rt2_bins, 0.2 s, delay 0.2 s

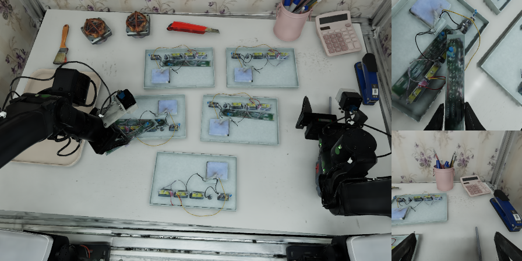R 351 -312 128, 98 -12 -14, -12 -99 2, 95. L 286 191 69, 15 -45 -88, -77 -61 18, 23. Camera 5 -5 718, 42 1 -91, 0 -100 -1

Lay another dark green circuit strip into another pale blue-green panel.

0 128 128 128 128 128 128 0 115 112 128 126 132 100 220
